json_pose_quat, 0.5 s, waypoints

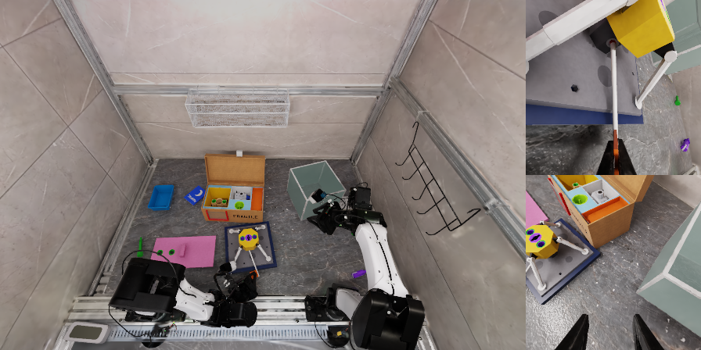R 269 -243 201, 47 60 -65, 79 -62 0, 39. L 106 -21 39, 79 -42 -45, 9 -64 76, 2. Camera -131 -48 905, 65 -1 -76, 0 -100 1
{"right": {"position": [0.269, -0.243, 0.201], "rotation": [0.184, -0.816, -0.398, -0.377], "gripper": 0.039}, "left": {"position": [0.106, -0.021, 0.039], "rotation": [0.360, 0.822, 0.220, 0.382], "gripper": 0.002}}

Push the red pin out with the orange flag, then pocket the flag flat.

{"right": {"rotation": [0.184, -0.816, -0.397, -0.377], "gripper": 0.040}, "left": {"position": [0.110, -0.023, 0.037], "rotation": [0.360, 0.823, 0.219, 0.380], "gripper": 0.000}}
